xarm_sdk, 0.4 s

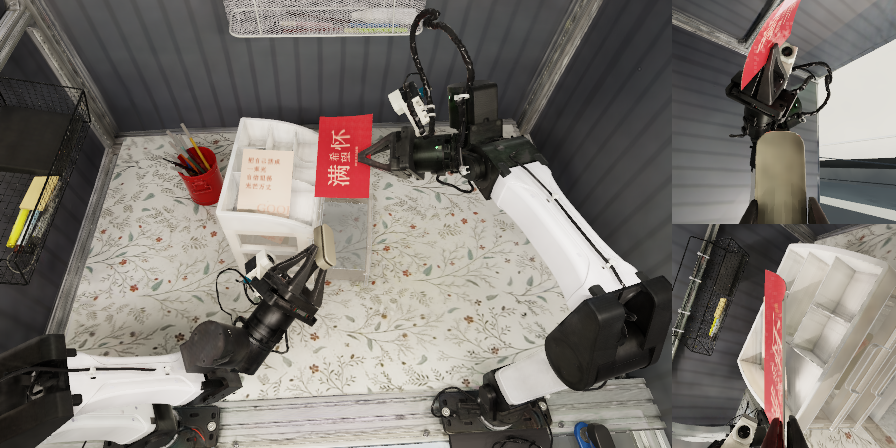R 362 -79 324, 29 89 -36, 38 -45 -81, 1. L 191 10 296, 69 -63 35, 7 54 84, 27. Camera -94 -2 851, 53 -3 -85, -5 -100 0
right.set_servo_cartesian([361.6, -79.2, 323.8, -113.9, -27.9, -6.5])
right.set_gripper_position(11)
left.set_servo_cartesian([191.1, 9.7, 295.7, 67.5, 24.6, 37.9])
left.set_gripper_position(240)

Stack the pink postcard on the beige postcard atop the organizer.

right.set_servo_cartesian([370.5, -12.6, 321.4, -110.5, -26.4, -7.4])
right.set_gripper_position(0)
left.set_gripper_position(0)
